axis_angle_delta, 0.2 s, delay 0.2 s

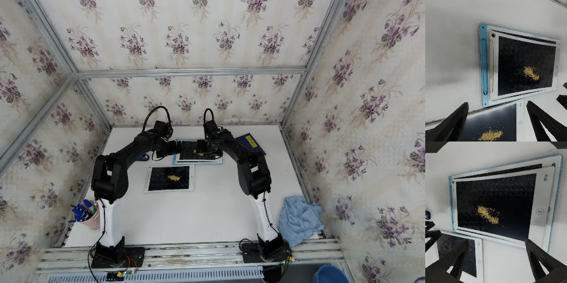R 477 -60 72, 32 31 -90, 3 -95 -31, 90. L 481 116 69, 33 -30 -89, -1 -95 32, 90. Camera -125 -70 894, 63 -3 -77, -3 -100 1

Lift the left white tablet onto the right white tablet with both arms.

right position: -7.3 4.5 1.0; rotation: -0.53 -0.42 -0.74 2.7
left position: -8.1 8.4 1.2; rotation: 0.53 -0.37 0.76 3.6
